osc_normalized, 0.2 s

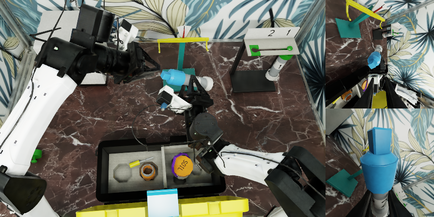R 399 -85 222, 100 7 6, -1 -54 84, 32. L 374 18 320, 22 -77 -59, -5 -62 78, 23. Camera -3 -2 843, 45 0 -89, -1 -100 0

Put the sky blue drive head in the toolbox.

[-0.002, 0.005, -0.003, -0.002, -0.006, 0.002, 0.68, -0.002, 0.003, 0.000, 0.000, -0.004, 0.002, 0.52]
